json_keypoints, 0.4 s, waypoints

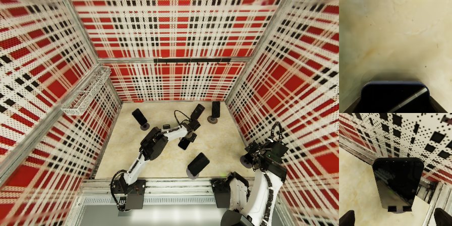R 139 -474 185, 38 -60 -70, -85 -53 -1, 93. L 340 -105 14, 30 -21 -93, -58 -81 0, 71. Camera -53 54 799, 63 0 -77, 0 -100 0
{"right": {"points": [93.0, -401.2, 268.9, 186.8, -444.1, 185.7, 90.9, -503.4, 184.5]}, "left": {"points": [304.8, -79.4, 126.0, 313.6, -141.9, 14.2, 366.9, -68.0, 14.3]}}

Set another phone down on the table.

{"right": {"points": [93.0, -401.3, 269.1, 187.4, -444.0, 185.9, 90.6, -503.8, 184.7]}, "left": {"points": [302.9, -76.8, 160.5, 325.6, -122.8, 49.1, 354.4, -80.9, 49.2]}}
